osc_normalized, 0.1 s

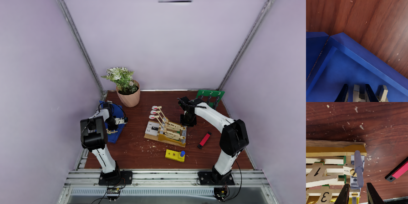R 304 -155 111, 3 -3 -100, -17 -98 2, 24. L 345 374 20, 11 -4 -99, -96 -27 -10, 21. Camera -123 67 884, 64 1 -77, 0 -100 -1

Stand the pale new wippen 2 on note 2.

[0.000, 0.000, 0.000, 0.000, 0.000, 0.000, 0.48, 0.000, 0.000, 0.000, 0.000, 0.000, 0.000, 0.93]
